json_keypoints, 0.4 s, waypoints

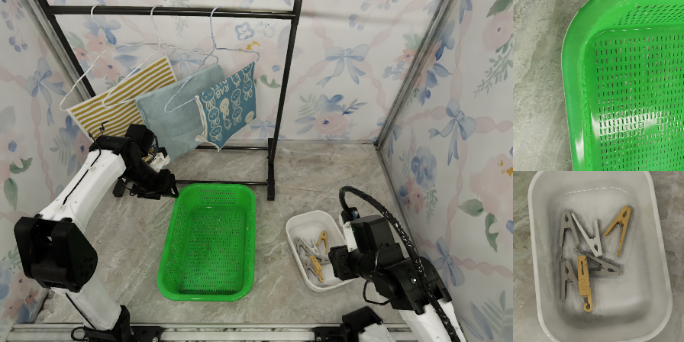R 157 -264 210, 53 11 -84, 19 -98 -1, 55. L 349 217 188, 14 -27 -95, -8 -96 26, 54. Camera -127 -46 882, 63 0 -77, 0 -100 1
{"right": {"points": [93.5, -277.1, 311.1, 150.3, -227.2, 210.7, 164.7, -300.9, 210.3]}, "left": {"points": [332.9, 249.0, 302.2, 346.5, 181.2, 197.3, 352.0, 252.4, 178.1]}}

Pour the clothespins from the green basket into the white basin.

{"right": {"points": [88.6, -281.7, 305.9, 143.2, -230.1, 205.0, 160.3, -303.6, 204.9]}, "left": {"points": [332.9, 248.8, 302.2, 346.4, 180.6, 197.4, 352.0, 252.6, 178.0]}}
